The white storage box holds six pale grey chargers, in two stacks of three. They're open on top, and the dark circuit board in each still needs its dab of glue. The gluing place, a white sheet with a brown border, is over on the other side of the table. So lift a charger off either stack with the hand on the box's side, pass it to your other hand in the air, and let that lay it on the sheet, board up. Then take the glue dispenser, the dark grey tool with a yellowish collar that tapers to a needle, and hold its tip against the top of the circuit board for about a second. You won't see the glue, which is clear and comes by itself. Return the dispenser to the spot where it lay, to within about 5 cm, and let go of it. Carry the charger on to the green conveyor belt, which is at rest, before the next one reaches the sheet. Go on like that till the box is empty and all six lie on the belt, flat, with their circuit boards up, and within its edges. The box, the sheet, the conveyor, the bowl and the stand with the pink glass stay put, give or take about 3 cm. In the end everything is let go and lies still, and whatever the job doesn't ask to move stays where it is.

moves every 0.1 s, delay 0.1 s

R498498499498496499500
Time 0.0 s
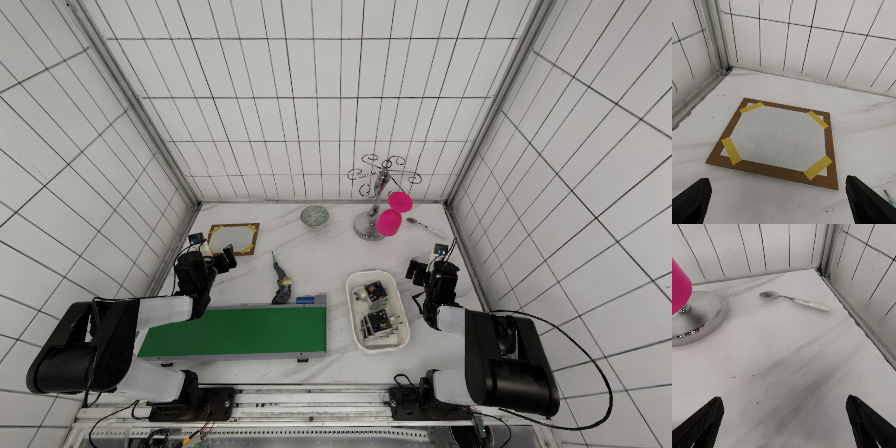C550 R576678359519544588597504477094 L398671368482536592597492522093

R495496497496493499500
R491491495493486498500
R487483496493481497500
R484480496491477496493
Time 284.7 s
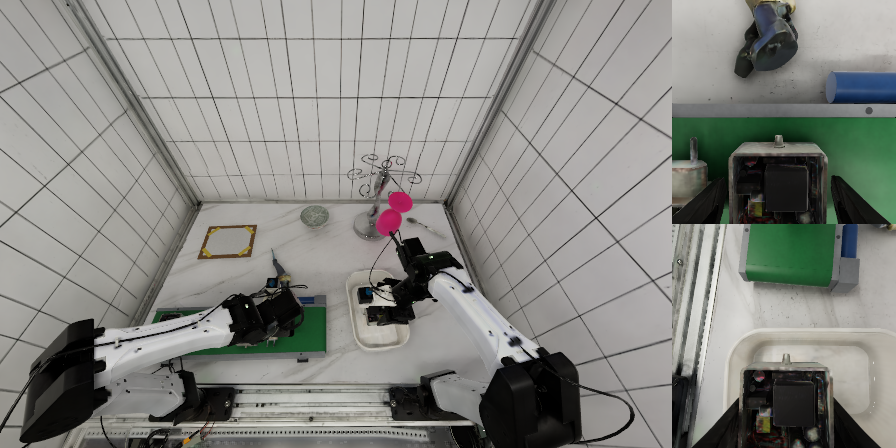C550 R526666312451587493489502599059 L456682311498593537600501503072

hold
hold
hold
hold
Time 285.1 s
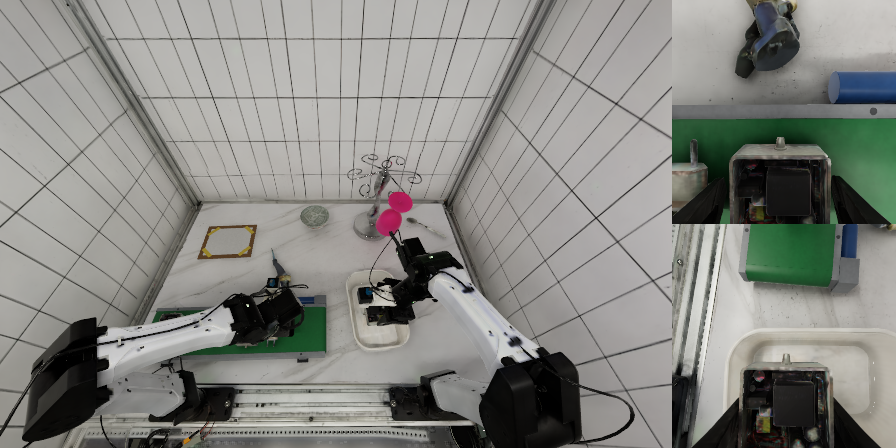C550 R526666312451587493489502599059 L456683311497593536600502502073

L501488499
L501476499
L502462500501501498500
L503452501502502497500
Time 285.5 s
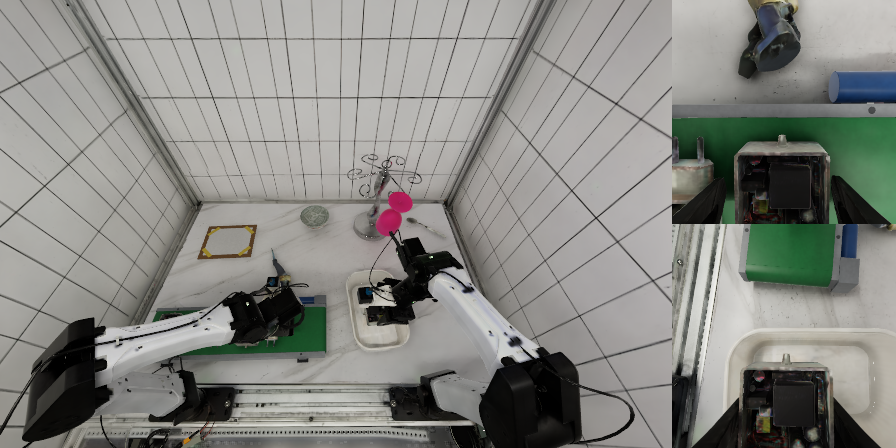C550 R526666312451587493489502599059 L456680311496593536600503502073

L500447499502503497500
L498462498
L497473499503508498500
L498481500506514496500
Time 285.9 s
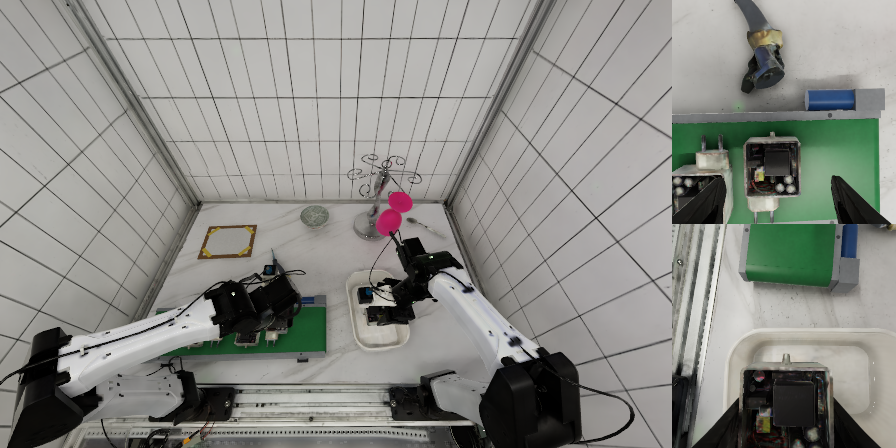C550 R526666312451587493489502599059 L458667313501592539600499500073

L500482503509519493500
L504485505511522491500
L508488507512524490500
L512488509513525489500
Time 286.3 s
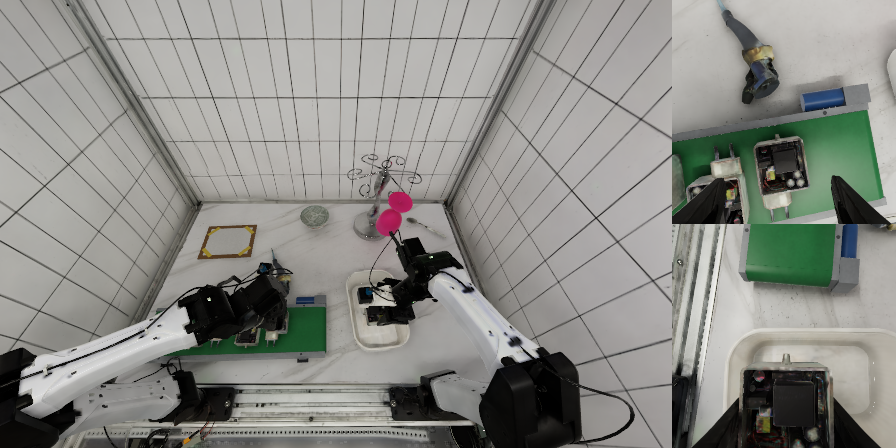C550 R526666312451587493489502599059 L455663313511589545599496484073

L515487509513526488505
L517484510514527487505
L519483510515528487500
L520482509515528486500
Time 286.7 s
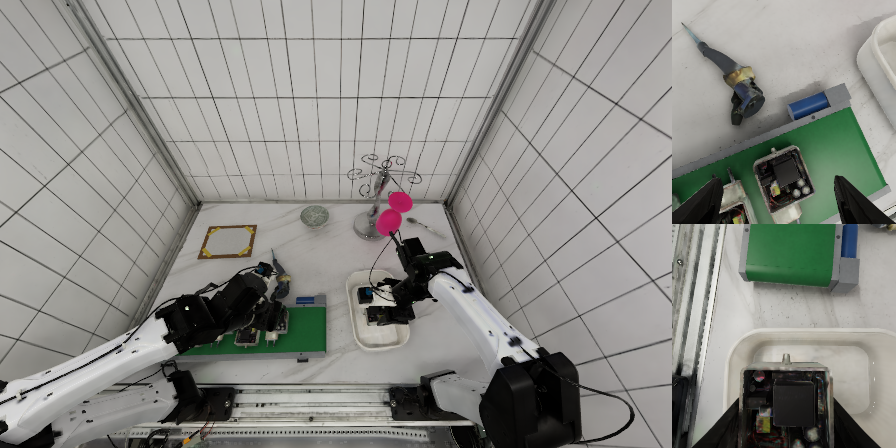C550 R526666312451587493489502599059 L455662316528582549592491463077

R491499505499499503490 L521480508516529486500
R483497510499498506490 L521478508516529485500
R471494518498497510490 L521478506516528486500
R465494523497496513490 L521478505516526486500
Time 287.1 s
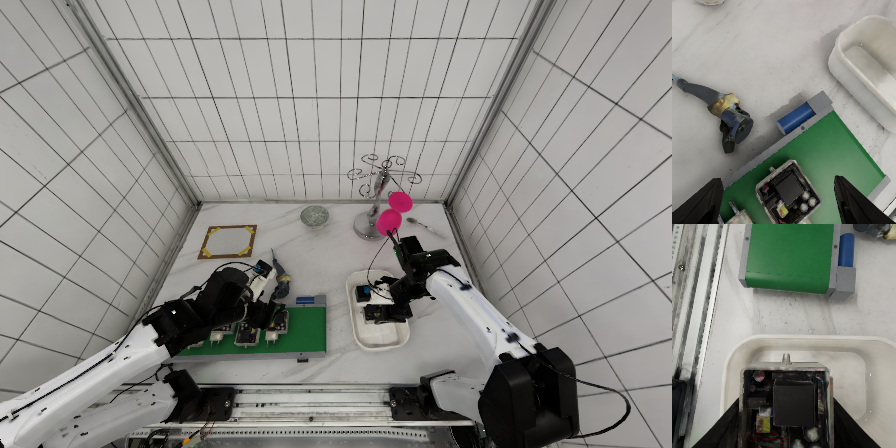C550 R523665313449585492487502599059 L456661319546574549581488443077

R464494523497496514490 L520479502514524487500
R463493524497496515490 L519478502514523487505
R461492523497496515490 L518477502514522487505
R460491524497496516490 L517478502514522488500
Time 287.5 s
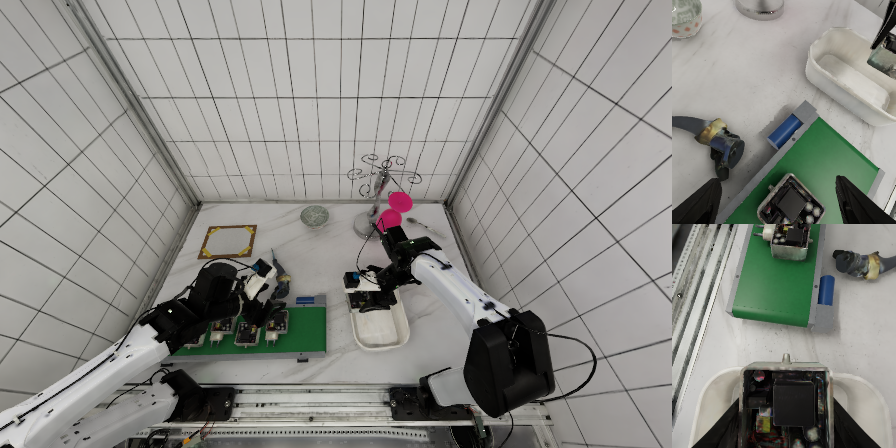C550 R512663321439578487482502598059 L458659321560566546569487429080

R459491523497496516490 L516480501514522488500
R458491521496496515490 L515481501514522488500
R458492520496496515490 L515482500513522488500
R459493514497497512490 L515481500513522488500
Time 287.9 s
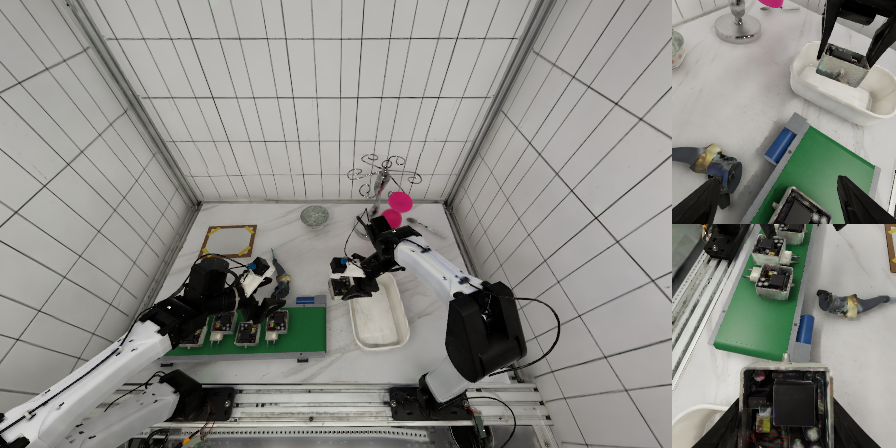C550 R500661328429568482476502597059 L459657323571557541556489418081

R463496508497499510490 L515481499513521489500
R468497504497500507490 L513481498512519490500
R475498505498500506490 L512481497511516491500
R480500505498501504490 L510482497510514491500
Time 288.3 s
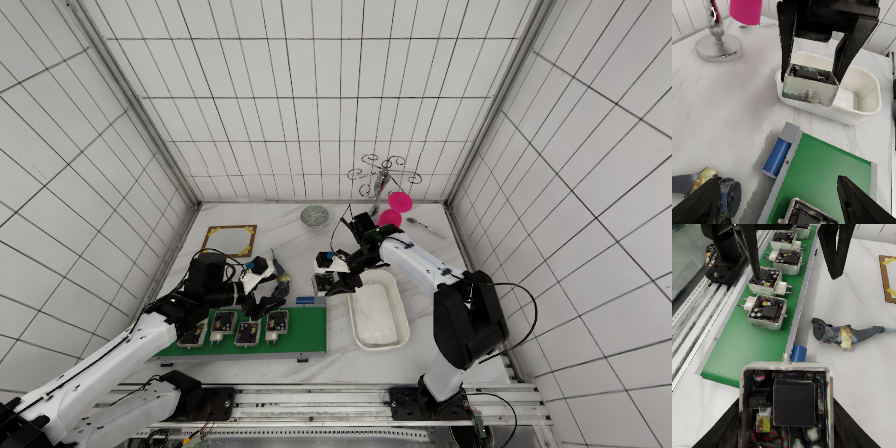C550 R489659329424562478473502596059 L460656324580550534543491410081

R483502504499501502490 L510482498509512492500
R484502502 L509483499508511492500
R486503502 L508483498508510493500
R490504503 L507483499507508493500
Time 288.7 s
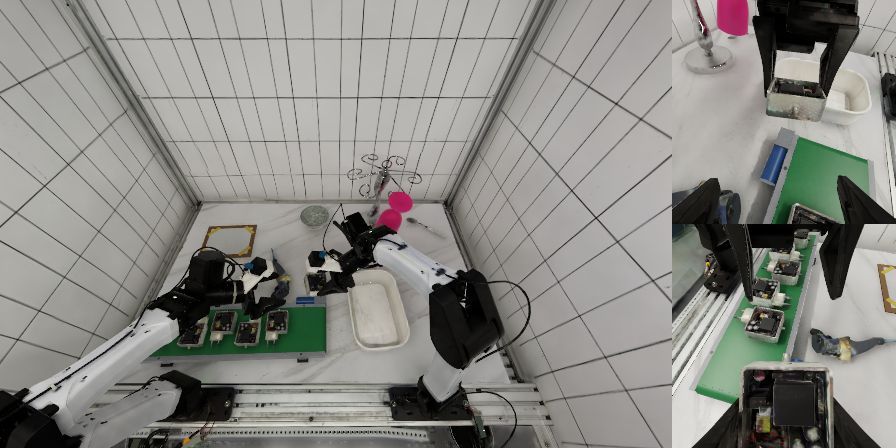C550 R484658329423560477473502596059 L461656324584546529536493407081

R491504504 L507482499507508494500
R490505504 L507483499507508494500
R489505503 L507483500507508494500
R491506504 L507482500507507494500
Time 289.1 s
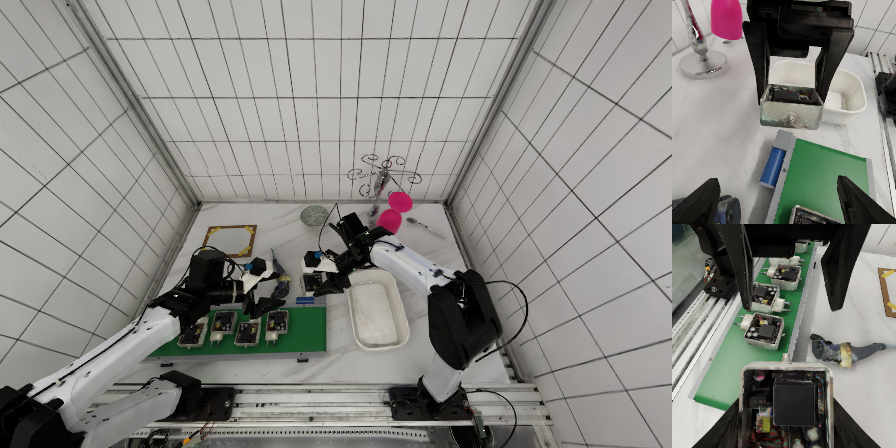C550 R481658328423559477473502596059 L462656324585545527533494406081

R495506505 L507482500507506494500
R497506506 L506481500506505494500
R498506507 L506482501506505494500
R499507506 L505484501505504496500
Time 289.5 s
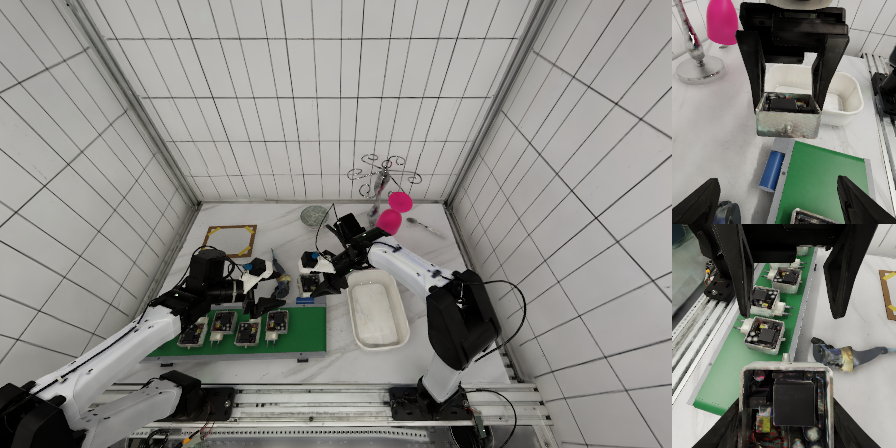C550 R480657328423559477473503596059 L462655324587542525530495405081

R499507506 L503488501504502497500
R499506505 L502494500
R500504504
R500502503
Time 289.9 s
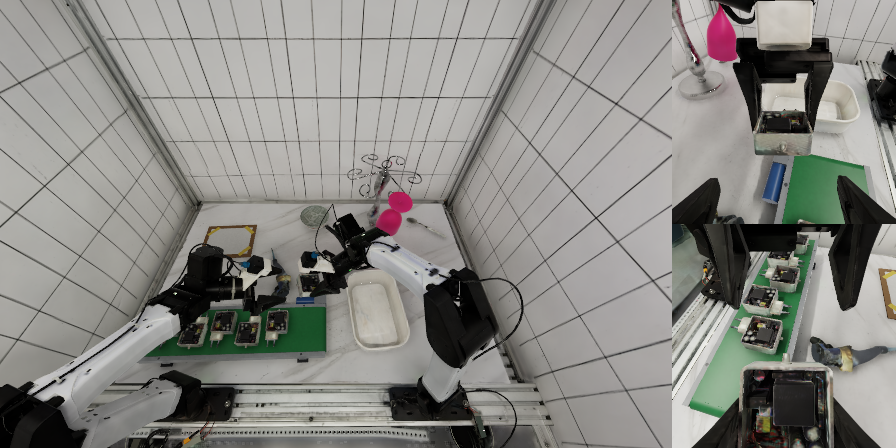C550 R479659328423559477473503596059 L463651325589538525527499404081

R501501502 L500502498
L500502498
L499502498
L499502499
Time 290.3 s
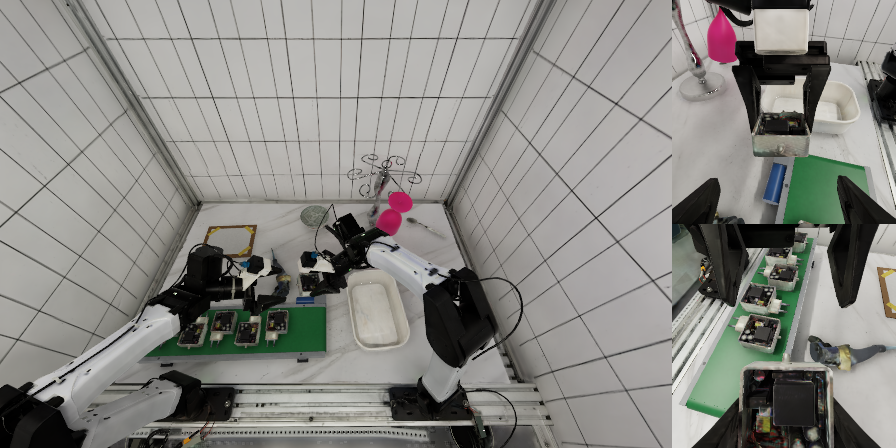C550 R479659329423560478474502596059 L463651325589538525527499404081

L499503499
L500504499
L500504499
L499503499
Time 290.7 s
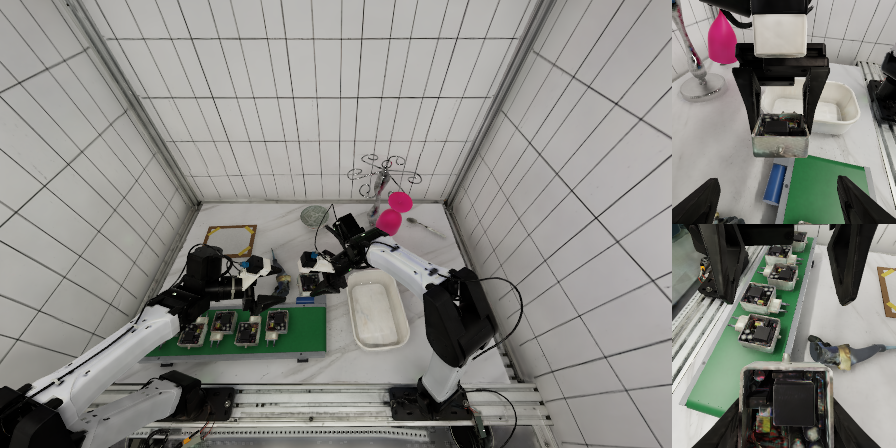C550 R479659329423560478474502597059 L463650325589538525527499404081

L499503500
L499502500
L499502500
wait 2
L509506502500501500500
L519511505501501500500
L525514508
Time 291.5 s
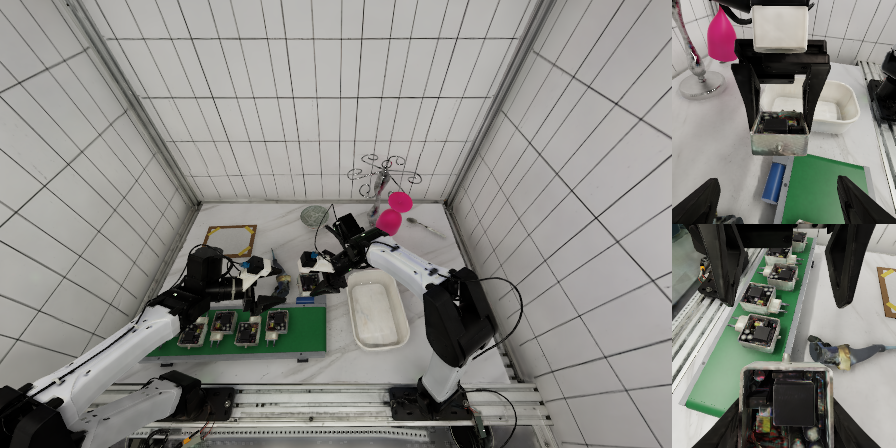C550 R479659329423560478474502597059 L464652324589538524527498404081

L524512510
L520506513503498499500
L515501513504498499500
L513500512504499499500
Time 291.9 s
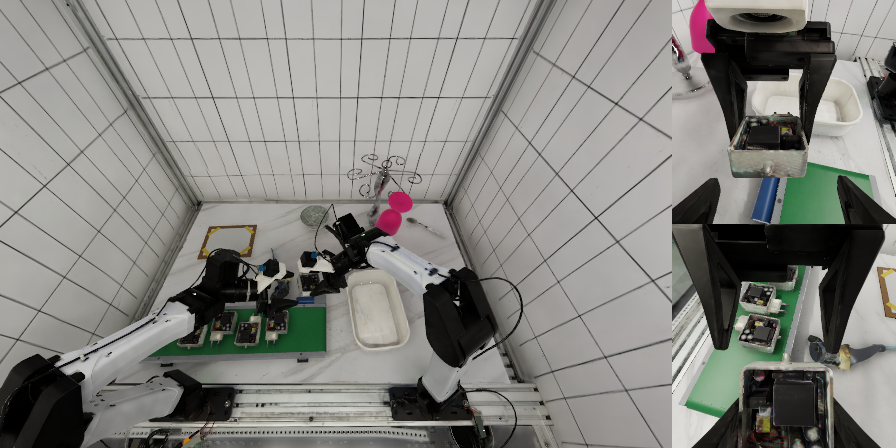C550 R479659329423560478474502597059 L471657325589540522525497403081

L511500510503499499500
L511499509503499499500
L511497509503499498500
L511498509503499498500
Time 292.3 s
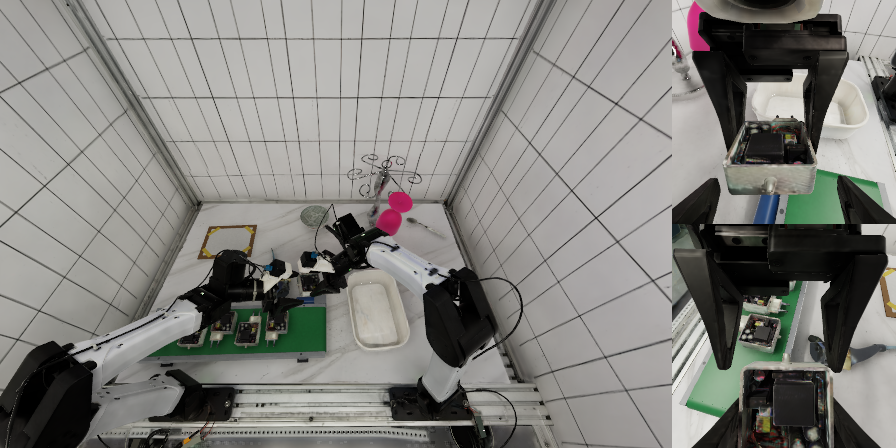C550 R479659329423560478474502597059 L474658326589540522525498403081

L511498509503499499500
L510498508503499499500
L507496508503499499491
L505495508503499498491
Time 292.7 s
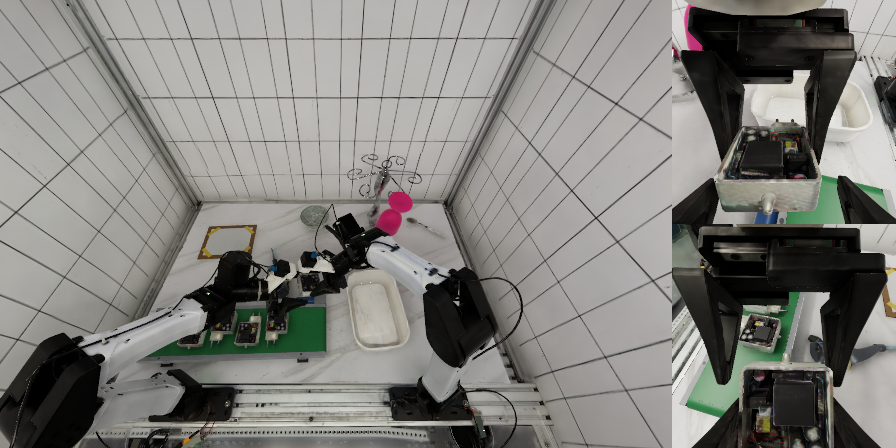C550 R479659329423560478474502597059 L476660326589540523526498403080

L504494507503499498494
L504495506
L504496506
L503497505
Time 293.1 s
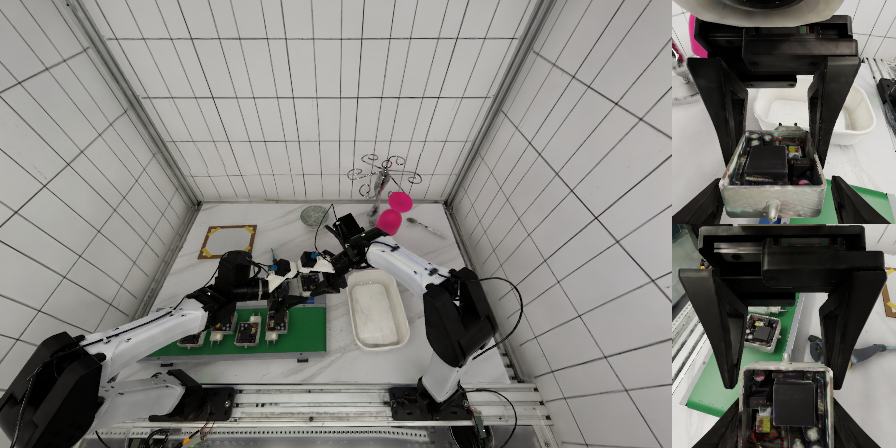C550 R479659329423560478474502597059 L477659327589539524526499404073

L502496503501500500495
L502495502501501500495
L501495502
L500498501
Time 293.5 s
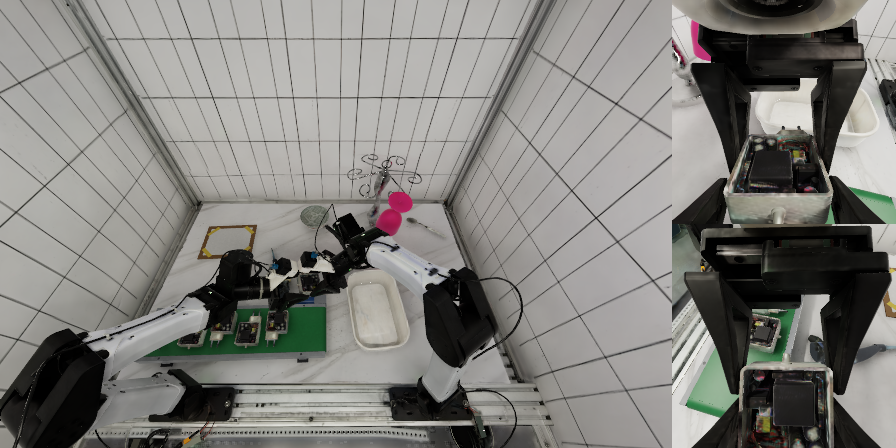C550 R479659329423560478474502597059 L477658328589538525527500404068

L500502499
L499503498
L499502498499500500477
L500501499500500500477
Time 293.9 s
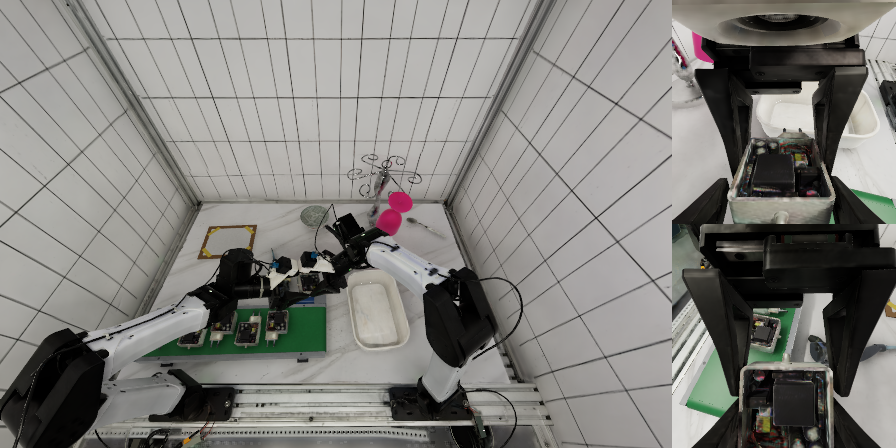C550 R479659329423560478474502597059 L477658329589538524526500404063

L500500500501500500488
L499500500501500500488
L499500500501500500488
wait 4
R500500499499500500520
R500500499499500501520
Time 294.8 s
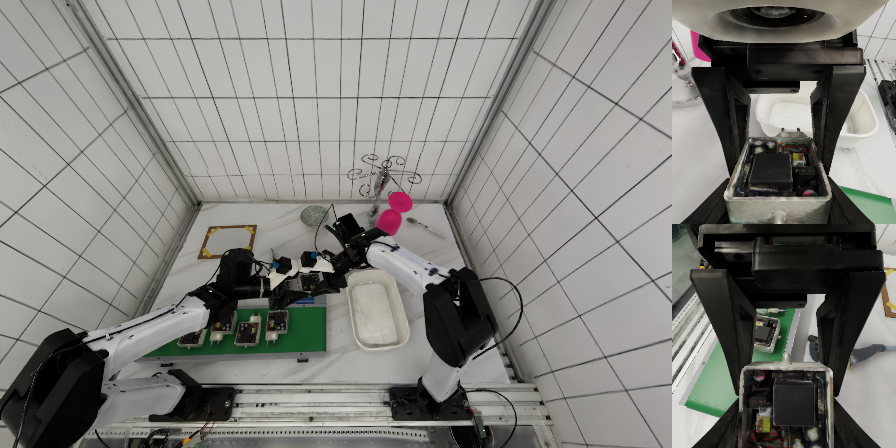C550 R479659329423560478474502597061 L478658328589538524526500403058

R500500499499500501515
hold
hold
hold
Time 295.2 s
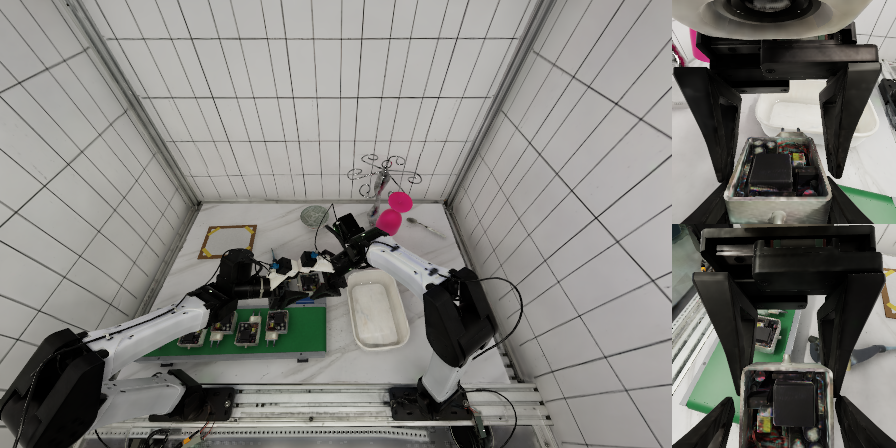C550 R479659329423559478474502596077 L477658328589538524526501403058

hold
hold
R509495502 L489499497
R517489505 L477499494
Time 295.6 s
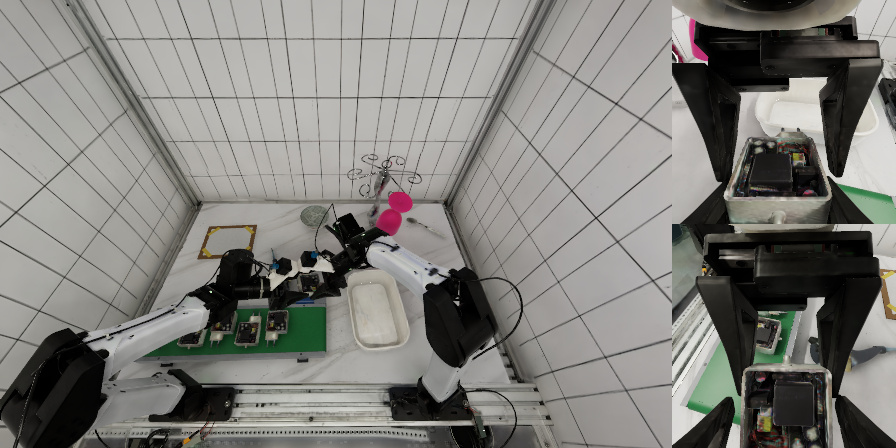C550 R479659329422559477474503596077 L477659328589539524526500403058

R530483505500501499500 L465499500500497499490
R537478505502502498500 L460499506499495499490
R540476500502502498500 L461502509499494500490
R542481490502505497500 L465506513498493500490
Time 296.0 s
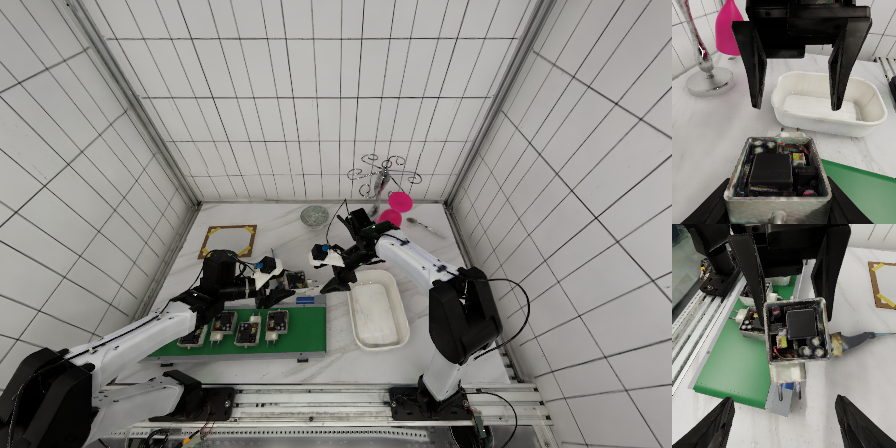C550 R488656332422560479477504597077 L466658331587538531534501406058

R542487484503508496500 L468507518498491500490
R543496480502510494500 L470506523498490500490
R533502484501508493500 L479506518498492500490
R531507488501508492500 L479506521498492499490
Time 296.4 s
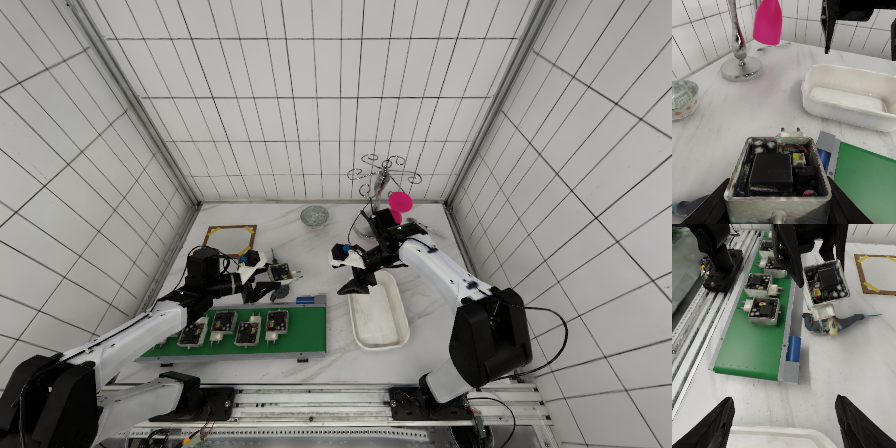C550 R500652329421561487486503599077 L455660337582539542546500411058

R532510489501509491500 L476504526499490499490
R538511487501511491500 L469504533500486499490
R531507490502509492500 L476500528500489500490
R525506491502508493500 L477497530501488500490
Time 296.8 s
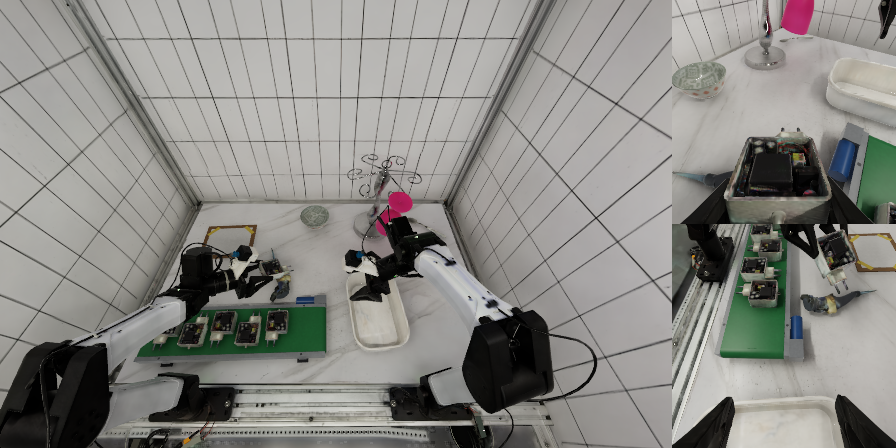C550 R509654326424564495496503600077 L446664344576541550555498417058

R521507491501506493500 L474496534502487500490
R522508491500507493500 L468497540502484500490
R519506494500506493500 L473496534502487500490
R516505493500505494500 L473496534502487500490
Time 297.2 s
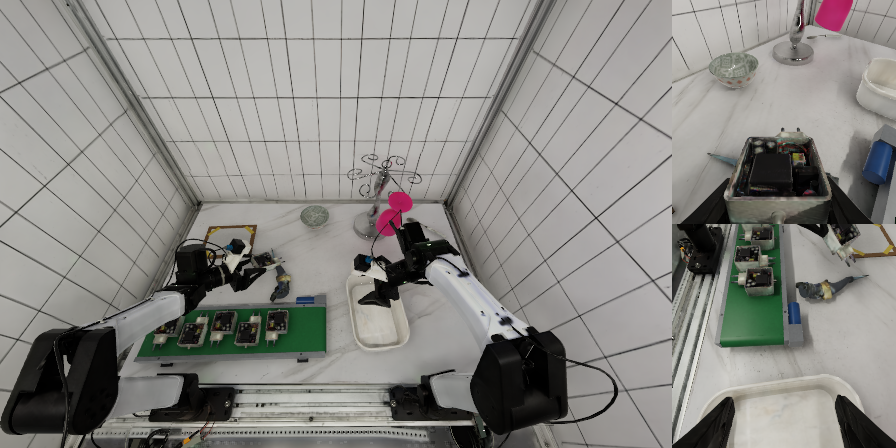C550 R515655325425567501503502600077 L439666351569542558565497424058

R514505493500504494500 L472495536502486499490
R515506492499504494500 L466497541501483500490
R513505493499504495500 L472496534501486500490
R510505494499502495500 L471496535502486500490
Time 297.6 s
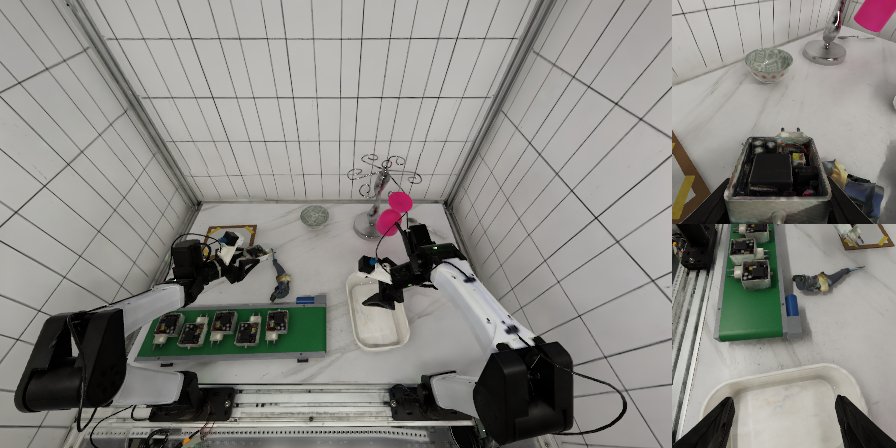C550 R517655324427568504506501600077 L430668360561544567575497434058

R507504495499501496500 L469496536502485500490
R506504495500501496500 L464499541502483500490
R506503496500501496500 L470497534502486500490
R506504496500501496500 L469496534502485500490
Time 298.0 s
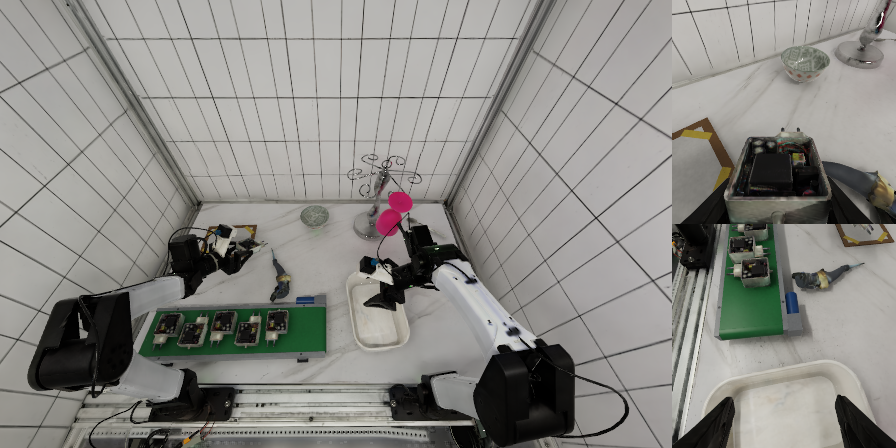C550 R518656323427569504507502600077 L422670368551545574583497444058

R505502497500501497500 L468496536502484500490
R503502497 L463498541502482500490
R502501498 L468498534502485500490
L467498533502485500490
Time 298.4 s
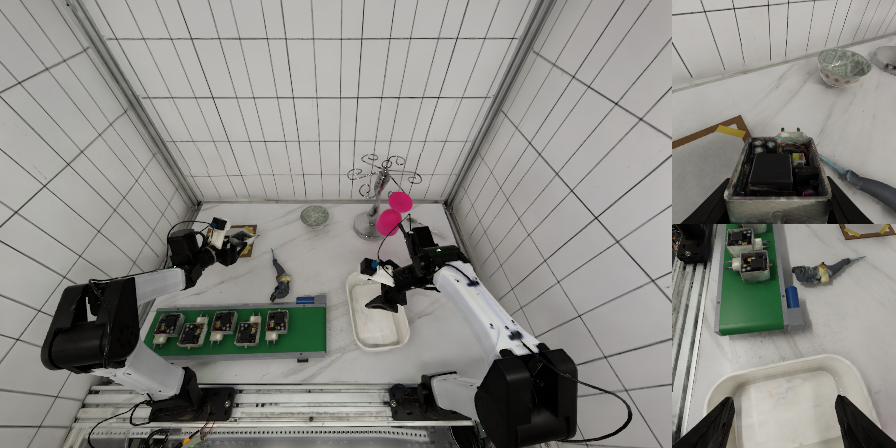C550 R519656323429571504508502600077 L414671377540545580590498456058

L465498534502484500490
L461499540502482500490
L467498533502485500490
L467501532502485500490
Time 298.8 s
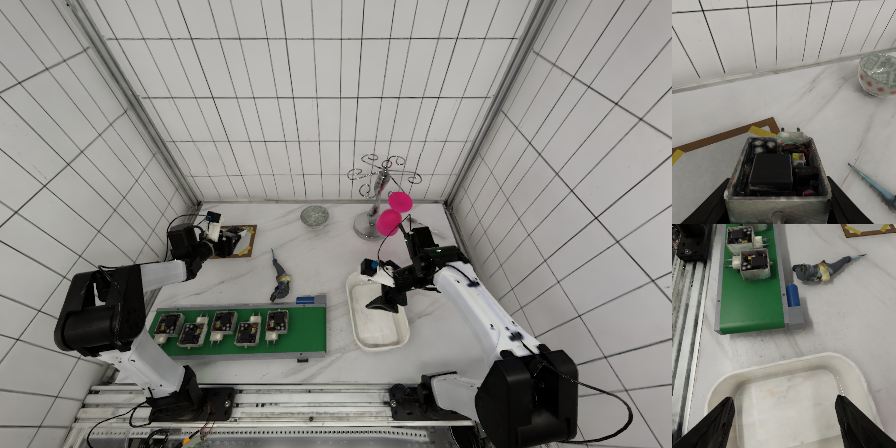C550 R520656322430571504508502600077 L405673386529546584595498469058

L468503530502485500490
L468504531502485500490
L471503527501486500490
L476504521502489500490
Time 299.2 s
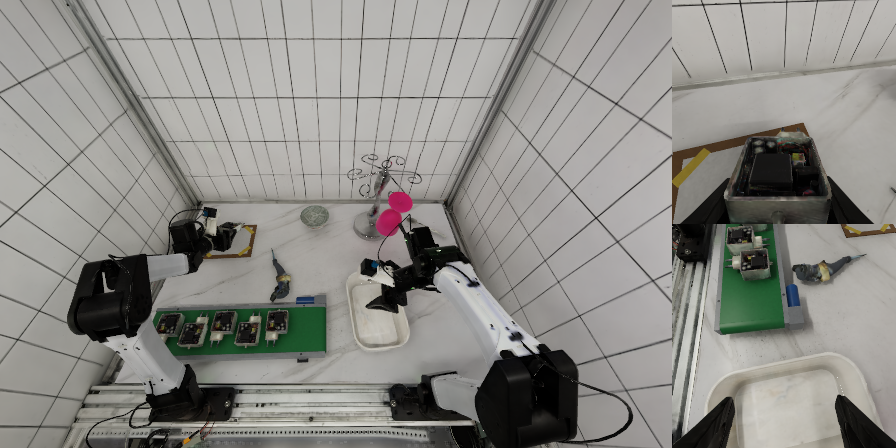C550 R520656322430571504508502600077 L398676393518547586598499480058

L481505518503491500490
L483508514502493500490
L485507513502494500490
L486502513503495500490
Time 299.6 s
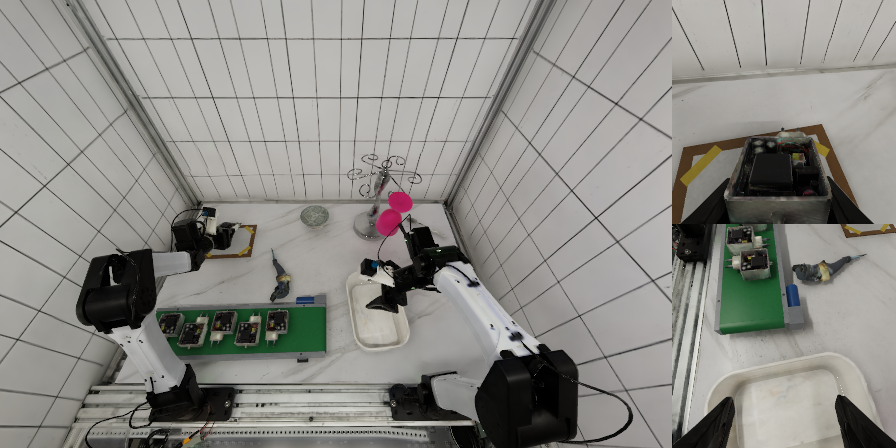C550 R520656322430571504508502600077 L395680396513549586599499486058

L488499512504496501490
L490499511504496501490
L491502510504497500490
L492503509503497500490
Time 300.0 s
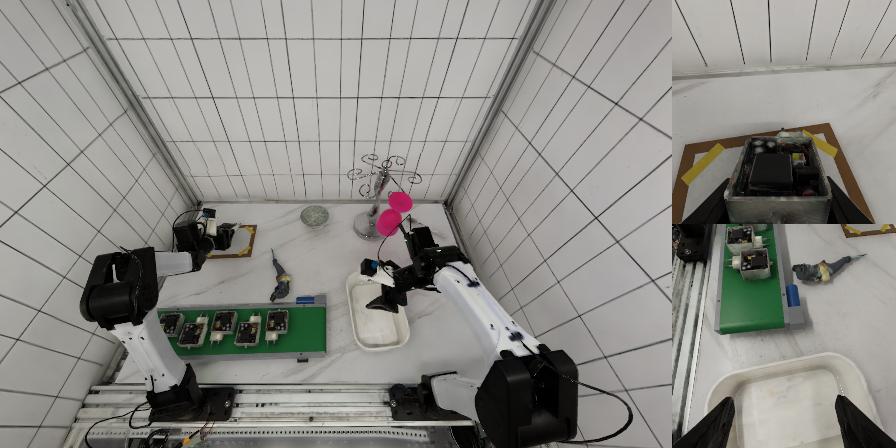C550 R520656322430571504508502600077 L394682397511548587599499488058

L492502508503497500490
L493499507503497500490
L493498507503497500490
L493499507502497500490
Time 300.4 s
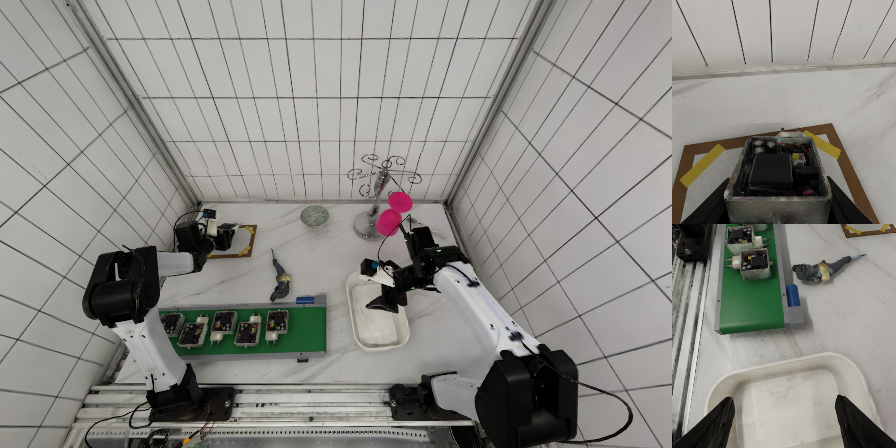C550 R520656322430571504508502600077 L393683397511547587599500488058

L493500506
L494500505
L495497505
L497495504
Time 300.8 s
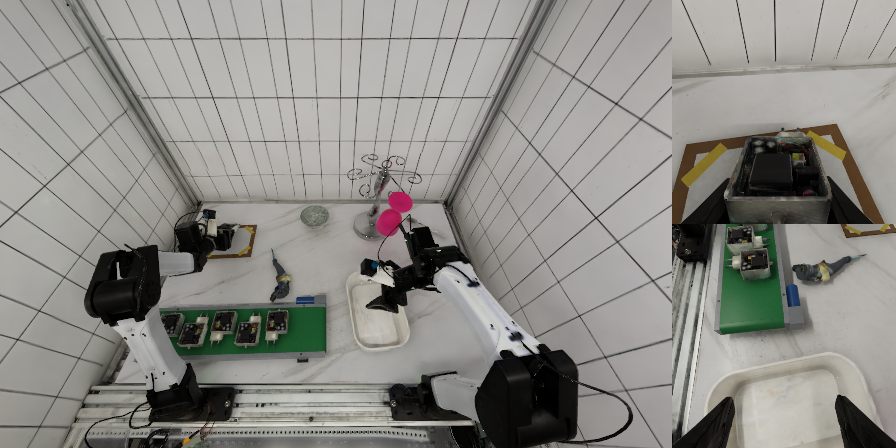C550 R520656322430571504508502600077 L392684398509547588599500490058

L498496503
hold
hold
hold
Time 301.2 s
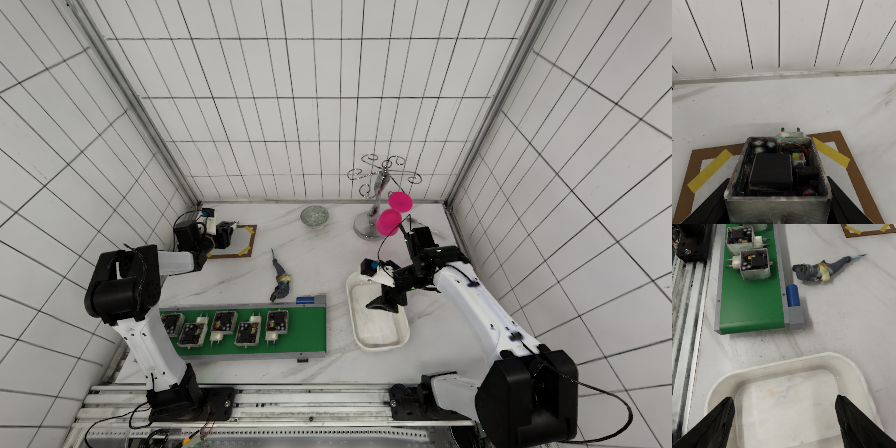C550 R520656322430571504508502600077 L392683399508546589600500491058

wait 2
L499507491500501500508
L497513483
L497517477
L499520474499501499500
L503519480
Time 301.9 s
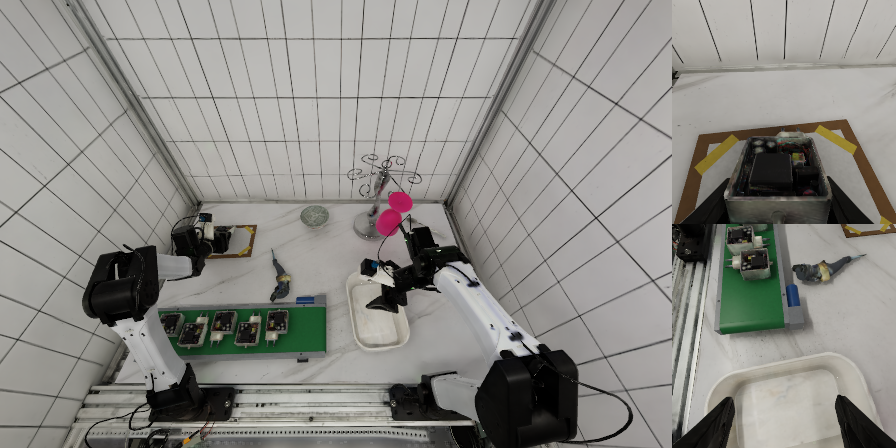C550 R520656322430571504508502600077 L389686395507546588600499493058

L504519485
L505518488501503501500
L505519488
L505521487498502500500
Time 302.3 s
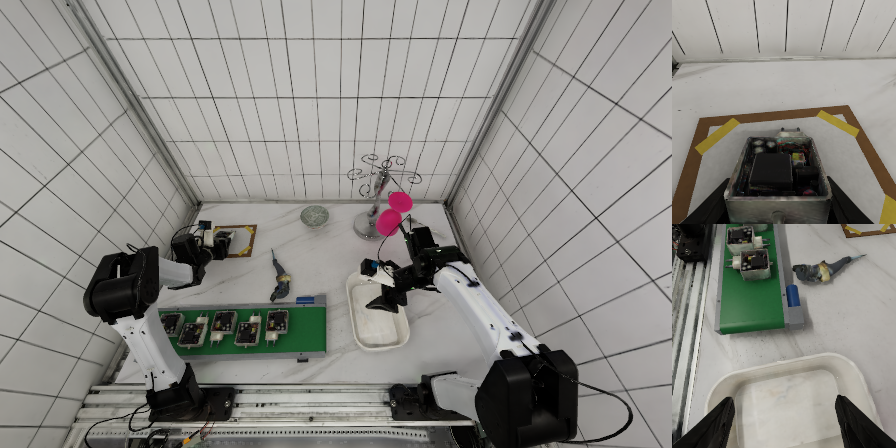C550 R520656322430571504508502600077 L389690392507543590600499493059

L505524487496502500500
L505523487495502500500
L505522487494502500500
L505521486493502499500
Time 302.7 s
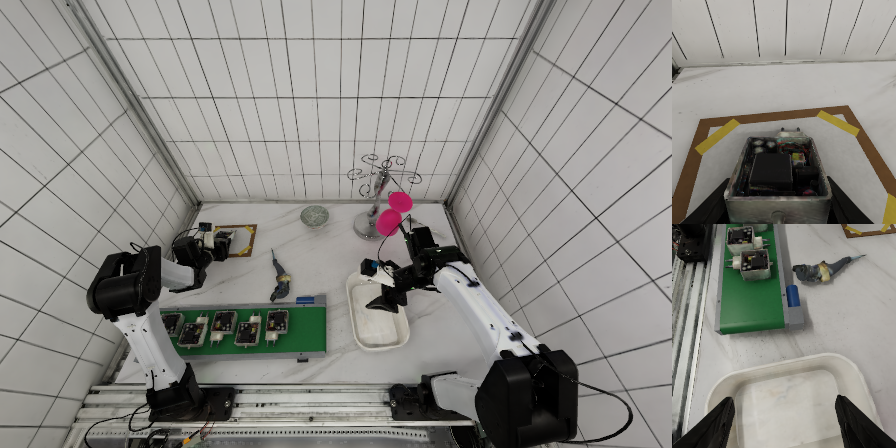C550 R520656322430571504508502600077 L389690392506540591600500493059

L505521486493502499500
L505521487493502499500
L505521487493502499500
L505521488493502499520
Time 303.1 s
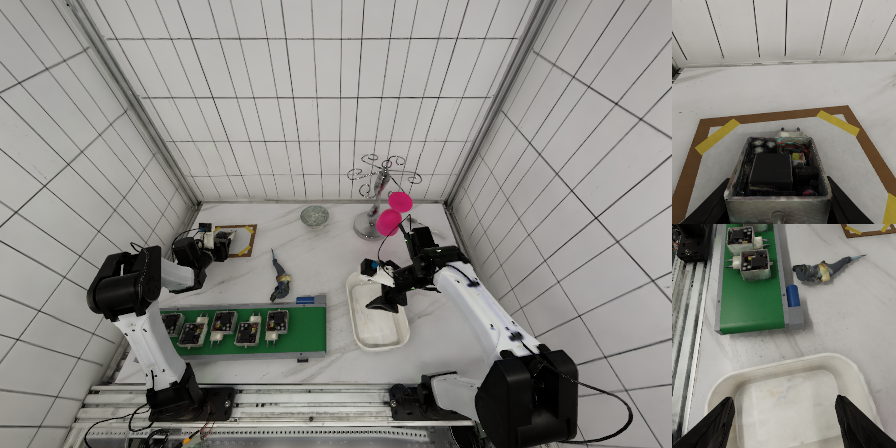C550 R520656322430571504508502600077 L389690392507540592600500493059

L505520489493502499520
L504513493495501500512
L501498501
L500495502
